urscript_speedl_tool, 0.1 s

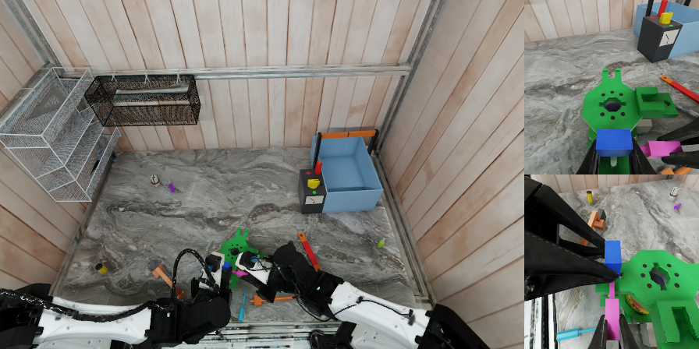R -65 777 277, -81 51 28, 32 -1 95, 12. L -124 759 287, 28 39 88, 95 0 -31, 26. Camera 903, -2 78 63, 100 3 0

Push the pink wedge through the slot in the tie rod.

speedl(in_tool([0.002, 0.000, 0.004, 0.00, 0.00, 0.00]), a=5) # right
rq_move(255) # right
speedl(in_tool([0.000, 0.000, 0.000, 0.00, 0.00, 0.00]), a=5) # left
rq_move(255) # left
